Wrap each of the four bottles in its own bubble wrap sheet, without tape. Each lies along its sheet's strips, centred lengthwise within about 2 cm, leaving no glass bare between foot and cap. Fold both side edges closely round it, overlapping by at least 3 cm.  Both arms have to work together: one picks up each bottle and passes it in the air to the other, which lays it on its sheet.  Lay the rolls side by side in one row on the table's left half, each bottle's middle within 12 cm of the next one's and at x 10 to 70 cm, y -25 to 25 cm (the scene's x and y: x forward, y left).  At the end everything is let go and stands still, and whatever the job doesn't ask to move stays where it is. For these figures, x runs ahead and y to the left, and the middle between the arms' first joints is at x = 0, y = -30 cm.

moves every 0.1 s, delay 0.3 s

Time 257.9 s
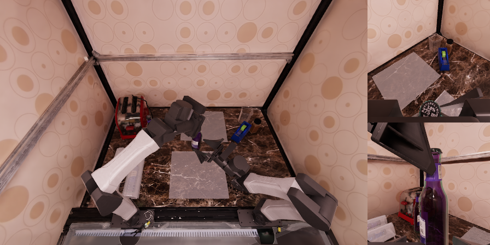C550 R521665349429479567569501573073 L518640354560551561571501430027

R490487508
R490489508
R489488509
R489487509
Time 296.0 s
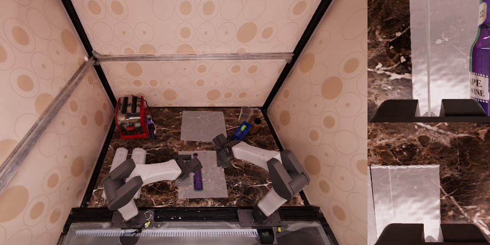C550 R556718341498597524600502500001 L502719316501596527600499500003

R496502498500500500508 L502505497
R498502499499501500510 L502505497
R496502499499501501510 L502505497
R494502499499501501516 L502505497
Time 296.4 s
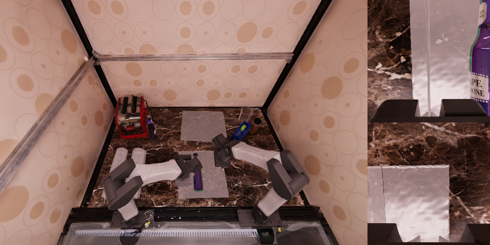C550 R554718341495597525600505500028 L502719316501596527600499500003

R495502499499501501511 L502505497
R494502499499500501517 L502505497
R494503499499500501510 L502505497
R496504499499500500506 L502505497
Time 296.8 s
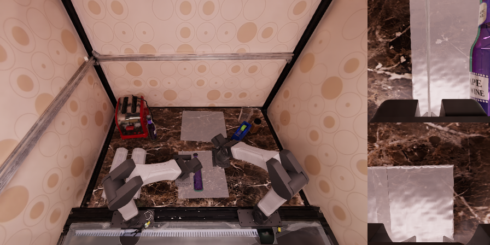C550 R552718341494597525600507500045 L502719316501596527600499500003

R498505499499501497500 L502505497
R498505499500501496500 L502505497
R498506499500501496500 L502505497
R499505500499501497500 L502505497
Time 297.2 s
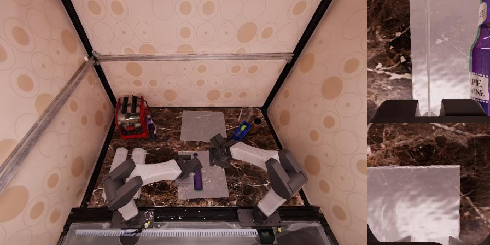C550 R550718341493597524600507500059 L502719316501596527600499500003

R499505500 L502505497
R498504500 L502505497
R498504499 L502505497
R498504499 L502505497
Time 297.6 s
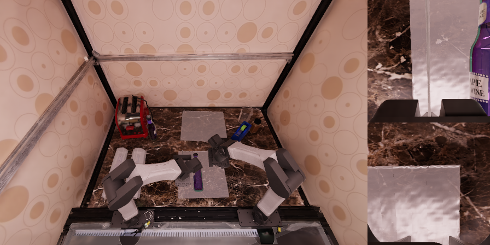C550 R550718341497597525600503500059 L502719316501596527600499500003

R498504499 L502505497
R498504499 L502505497
R498504499 L502505497
R498504499 L502505497
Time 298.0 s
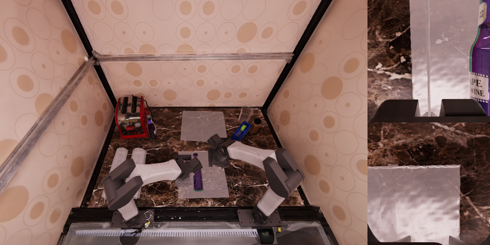C550 R550718341498597525600502500059 L502719316501596527600499500003

R498504499 L502505497
R498504499 L502505497
R498504499 L502505497
R498504499 L502505497
R498504499 L502505497
R498504500 L502505497
R498504500499501500505 L502505497
R497504500499501500505 L502505497
R497505500 L502505497
R499505500499500499500 L502505497
R499505500499500498500 L502505497
R499505500 L502505497
R499505500 L502505497
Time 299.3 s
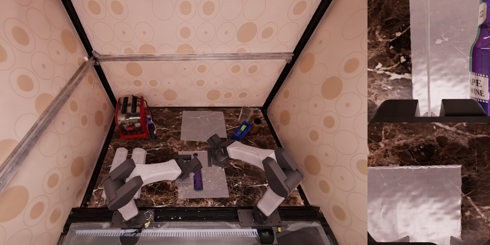C550 R550718341498597525600502500063 L502719316501596527600499500003

R499505500 L502505497
R498505500 L502505497
R497505500 L502505497
R496505500500500499493 L502505497
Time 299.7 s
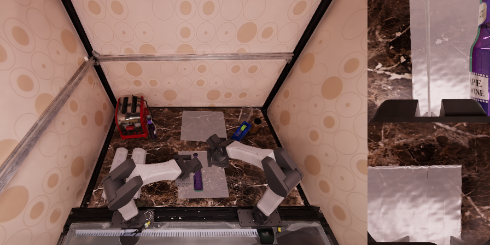C550 R550718341499597524600501500063 L502719316501596527600499500003

R495505500500501499493 L502505497
R495505500500501500492 L502505497
R497505500 L502505497
R497505500 L502505497
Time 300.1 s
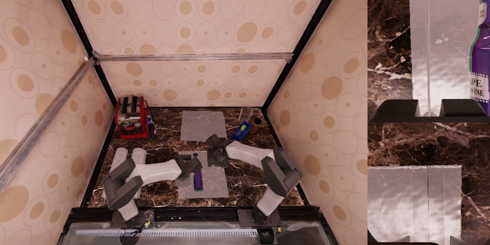C550 R549718341499597525600500500057 L502719316501596527600499500003

R497505500 L502505497
R497505500 L502505497
R497505500 L502505497
R497505500 L502505497
R497505500 L502505497
R497505500 L502505497
R497505500 L502505497
R497505500 L502505497
R497505500 L502505497
R497505500 L502505497
R497505500 L502505497
R497505500 L502505497
R495505500499501499487 L502505497
R492504500499501499487 L502505497
R492504500499501499482 L502505497
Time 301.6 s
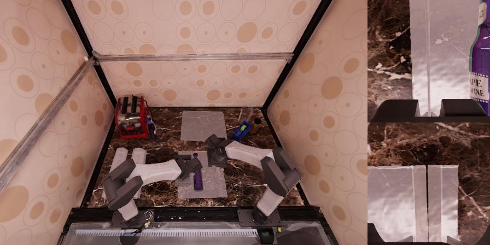C550 R549718341500597525600500500052 L502719316501596527600499500003

R493504500499501499492 L502505497
R491504499500501499481 L502505497
R494504500500501499491 L502505497
R492504500500501499481 L502505497
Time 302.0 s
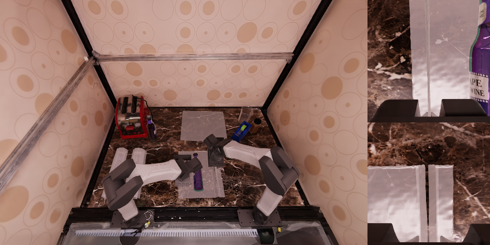C550 R546718341500597524600500500027 L502719316501596527600499500003

R495504500499501498492 L501505497
R497504500 L501505497
R497504500 L501505497
R497504500 L501505497
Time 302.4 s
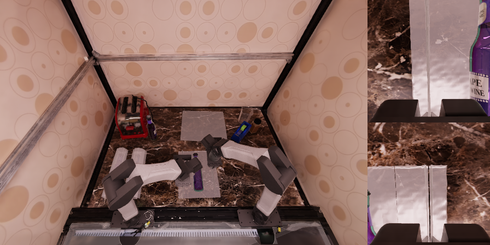C550 R544718341500597525600500501003 L502719316501596527600499500003

R498505500 L501505497
R498504500 L501505497
R498505500 L501505497
R497504500 L501505497
R498504500 L501505497
R498504500 L501505497
R497504500 L501505497
R497504500 L501505497
R498504500 L501505497
R498504500 L501505497
R498504500 L501505497
R497504500 L501505497
R498505500 L500498497498500495497
R498504500 L499491497498499489497
R498496500 L497485496498499484497
R499487500 L498479495497500481497
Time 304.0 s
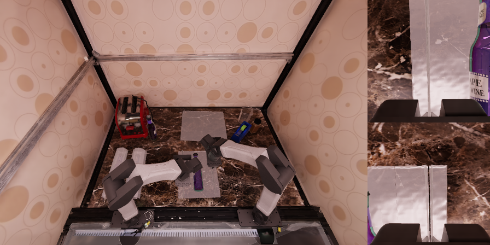C550 R543718341501597524600499501003 L502719316501596527600499500003

R498478500 L500475495497501478497
R496470503 L502474496498502476497
R491467505503500502497 L504475497499503475497
R487465505504500503497 L506475497499503475497
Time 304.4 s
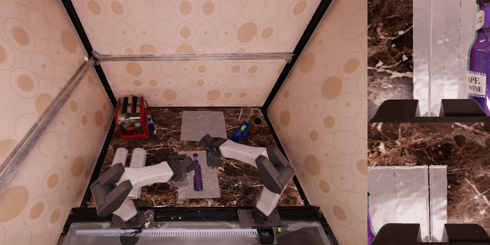C550 R543717341502597523600498500003 L501716315515595527599483503003

R481466505505500503497 L508476497499503475497
R477467506505500504497 L511475498499502475497
R473472505504501504498 L510479498499502481497
R472478505504501503498 L508481498499502488497
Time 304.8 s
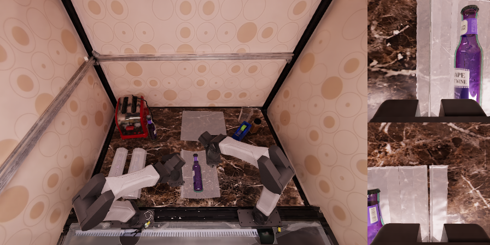C550 R542711340504598520600496500003 L502712315538588527591460503003

R472484505503502502498 L505485498499501493497
R472486505503502502498 L504487498499501494497
R475488506503502502498 L503487499500501495497
R477490506504502502498 L503487499500500495497
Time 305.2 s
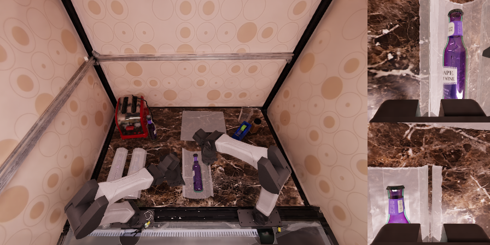C550 R534705340502598521600497502002 L504709315551582527585447502003

R479491506504502502498 L503490499500500496497
R480491506504502502498 L501494500
R487490507504503502498 L500497500
R492490507504503502498 L500498501
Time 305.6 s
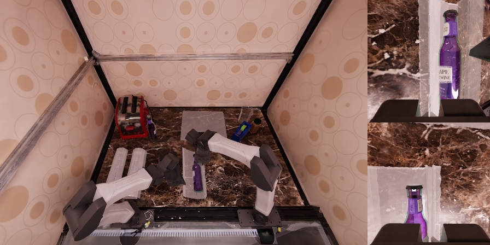C550 R526705340502598521600497502002 L504707314554580526583444501003

R493489507504502502514
R492489507504502502509
R490488508504501502518
R490489506503500501505
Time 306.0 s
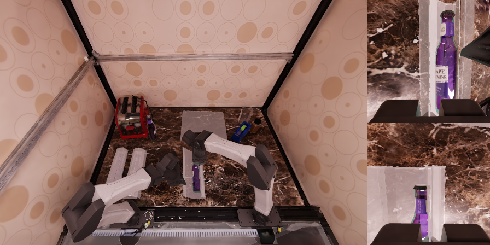C550 R523705339502598521600497501003 L505706314555579526582443502003

R490489505503500501516
R491489505503500501509
R487489505504500502506 L501498501
R482489505504500502500 L501499501
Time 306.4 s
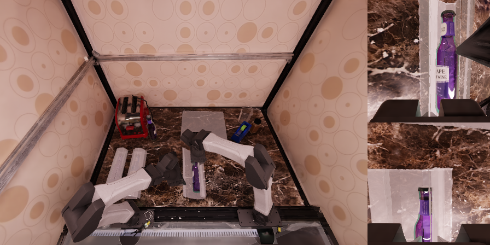C550 R521704340502598521600498501024 L505706314555580526582443502003

R479490504503500501500 L497501501501500499497
R478490504503501502500 L493504501501500498497
R478491504503501502500 L490507501500500497497
R480490504503501502500 L487512500
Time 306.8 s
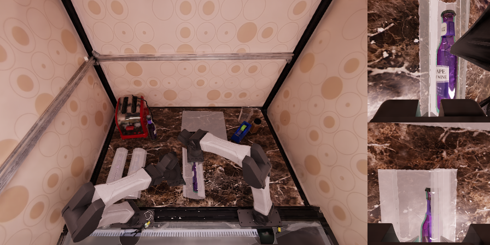C550 R517704340502598522600497502032 L504706314555580526582443502003

R480486504503501502500 L488514499501500498497
R480482504503501502500 L489515499
R483475505503501502500 L490516499501500498497
R487471505504501502500 L490516499
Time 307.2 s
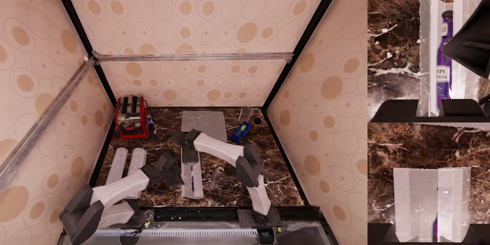C550 R511704340502598522600497502032 L502707314558577525580440502003

R490474506504501502500 L492514499
R495476506504501502490 L494511499
R499480505503501502490 L495509499
R501482504503500501500 L495508499
